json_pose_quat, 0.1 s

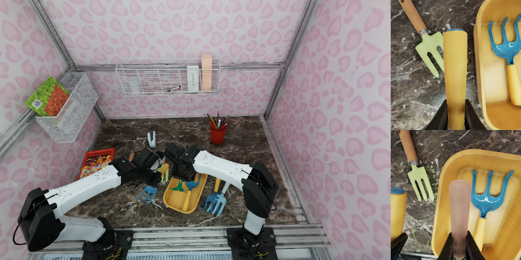R 229 -12 127, 23 19 -95, -18 -96 -23, 16. L 221 105 114, 29 -26 -92, -44 -89 10, 18. Camera -152 -79 873, 66 0 -75, -2 -100 -2
{"right": {"position": [0.229, -0.012, 0.127], "rotation": [0.107, -0.983, 0.104, -0.108], "gripper": 0.016}, "left": {"position": [0.221, 0.105, 0.114], "rotation": [0.094, 0.956, -0.215, 0.175], "gripper": 0.018}}

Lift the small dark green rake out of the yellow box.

{"right": {"position": [0.235, -0.046, 0.136], "rotation": [0.164, -0.978, 0.083, -0.100], "gripper": 0.000}, "left": {"position": [0.231, 0.063, 0.115], "rotation": [0.075, 0.963, -0.176, 0.190], "gripper": 0.000}}
